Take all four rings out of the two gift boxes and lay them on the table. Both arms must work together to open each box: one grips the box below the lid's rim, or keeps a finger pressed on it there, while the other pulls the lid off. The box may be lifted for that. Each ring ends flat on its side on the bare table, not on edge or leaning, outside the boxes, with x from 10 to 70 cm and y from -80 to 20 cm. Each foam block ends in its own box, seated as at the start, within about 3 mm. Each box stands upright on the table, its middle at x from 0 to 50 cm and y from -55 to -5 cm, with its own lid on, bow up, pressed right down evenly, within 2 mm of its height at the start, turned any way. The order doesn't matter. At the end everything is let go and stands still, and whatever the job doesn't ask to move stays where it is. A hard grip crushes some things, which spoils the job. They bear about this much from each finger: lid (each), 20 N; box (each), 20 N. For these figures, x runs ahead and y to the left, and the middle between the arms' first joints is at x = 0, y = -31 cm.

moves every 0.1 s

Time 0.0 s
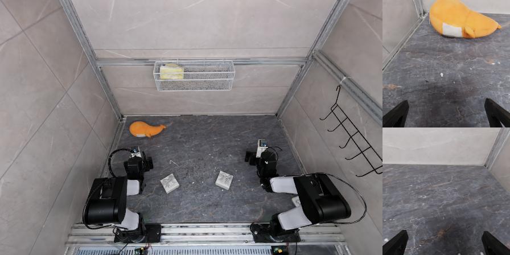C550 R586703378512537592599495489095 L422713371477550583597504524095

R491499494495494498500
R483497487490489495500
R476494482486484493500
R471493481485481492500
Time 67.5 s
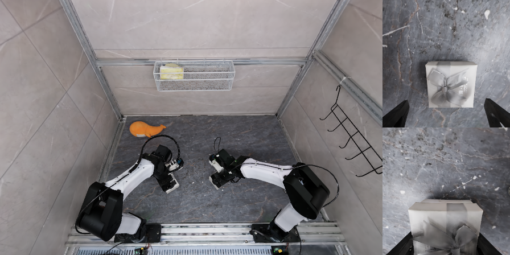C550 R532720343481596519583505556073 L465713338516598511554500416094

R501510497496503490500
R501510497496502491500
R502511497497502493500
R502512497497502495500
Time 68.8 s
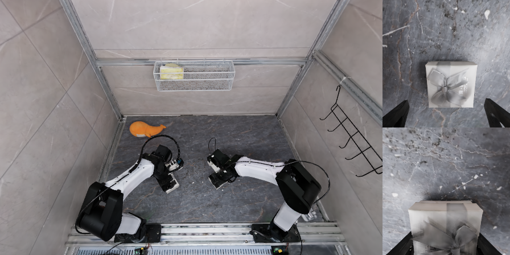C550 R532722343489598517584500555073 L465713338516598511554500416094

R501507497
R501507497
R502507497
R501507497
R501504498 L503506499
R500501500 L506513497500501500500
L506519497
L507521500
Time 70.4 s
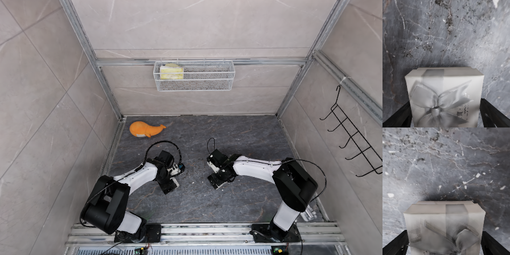C550 R532723342491599514584500554090 L466722336516598509553499415081

R499496500 L502500503501500499495
R499496500 L502500502501500499495
R499496500 L502500501501500499495
R499496500 L501500500500500500495
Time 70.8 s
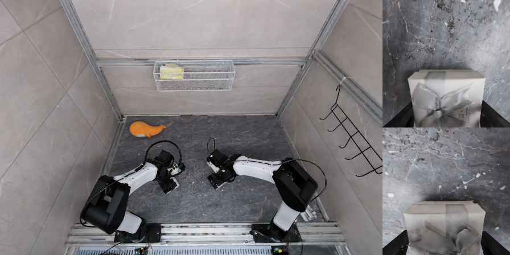C550 R532723342491599514584500554090 L466722337517598510553500415074

R500496501 L501500499500500500495
R500496500 L501500499500500500495
R499496500
R500498500
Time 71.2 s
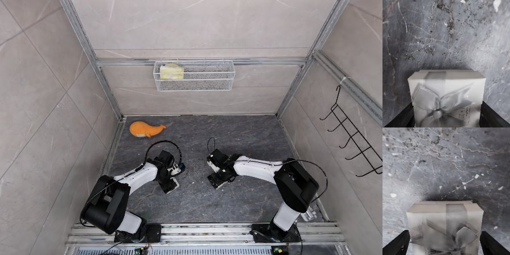C550 R532722343490598515584500554090 L466722337517598510554500416072

R500482500 L502485501496497496508
R501466500 L503471502492494493500
R496455500505497505500 L507466504489490489500
R493453500511494510500 L510468506487488486500
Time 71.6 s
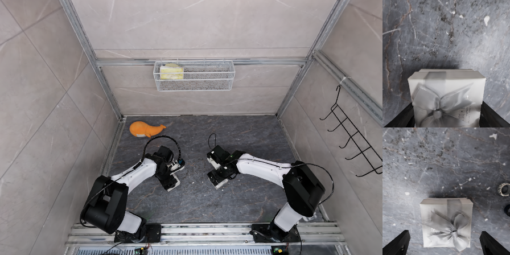C550 R530712344486597520584501555090 L468716339522597507558493419073

R486467494513492513500 L510478501483487485500
R478482491514490513500 L510484497481487484500
R468493491515489514500 L511485498481487483500
R461495495517490516500 L513482501483486483500
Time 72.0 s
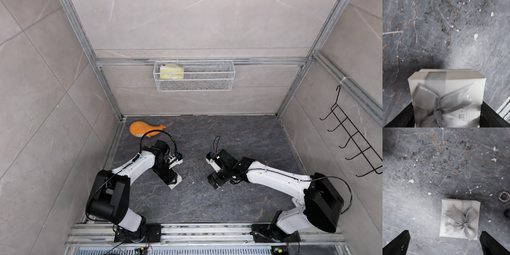C550 R525706339472591530578504563090 L470712340534594495565472430073

R459491498519490518500 L514481503483486482500
R457486500521491520500 L515480504483486482500
R458484500522492522500 L514480503483486482500
R458483498523493522500 L515480503483486482500
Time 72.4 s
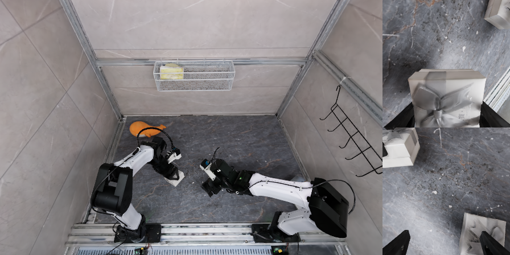C550 R514706334454580539569505572090 L473709341548587487569453444073

R460481495523493523500 L511483502488490486500
R461479494523493523500 L508486501492494490500
R461477493523493524500 L505488500495496493500
R461475494524493525500 L504490501497497494500
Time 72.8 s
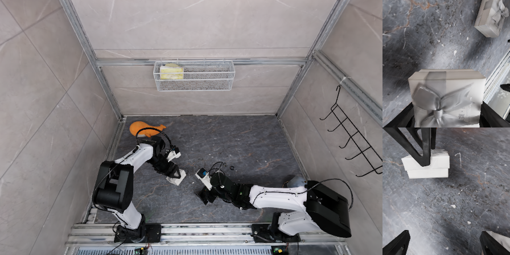C550 R506706329439565545562503578090 L475707341555582484568445452073

R470478499519496520500 L502491502498498495500
R473485509513499514500 L502491502498498496500
R475487516509501510500 L501493502499499497500
R476492517507501507500 L501495501
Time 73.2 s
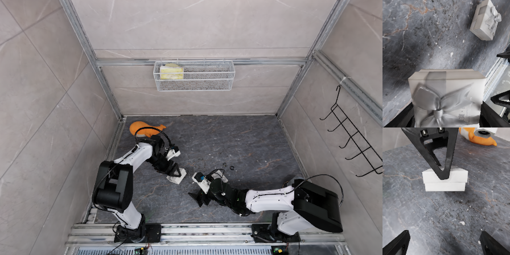C550 R498704328429551549558501582090 L476705342558580484567442454073

R477492516506500506500
R479490515506500506500
R482491513506500506500
R483493511505500505500
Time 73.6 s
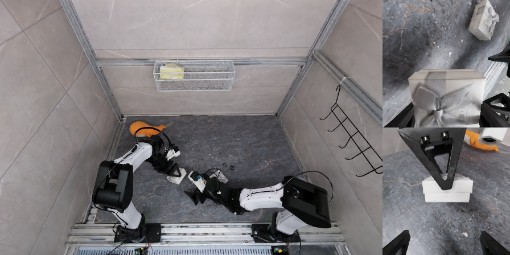C550 R493704330428548550557501582090 L476705341559579483567441455073

R485494511504500504500
R485494512504500504500
R486494511504500504500
R489495510504500504500
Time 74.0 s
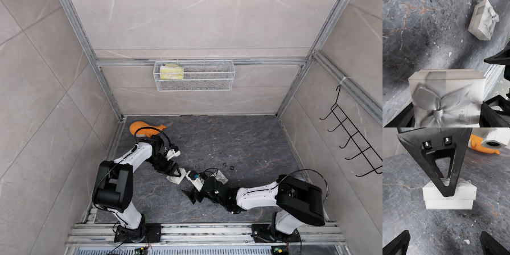C550 R491704331427547550557501582090 L476705342559579483567441455073

R491495508503500503500
R493494508503500503500
R493494508503500503500
R494496507503500503500
